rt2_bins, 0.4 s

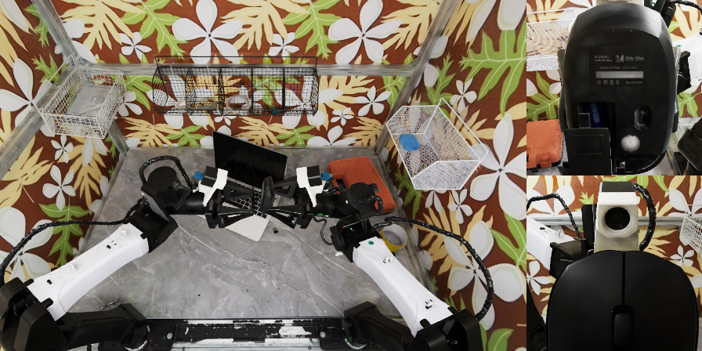R 213 -61 384, 4 99 13, 100 -4 0, 56. L 215 -14 365, -2 -100 1, -100 2 0, 52. Camera -119 -42 885, 62 -1 -78, -1 -100 0

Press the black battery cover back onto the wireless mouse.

0 128 128 128 128 128 128 214 128 127 128 129 128 128 121
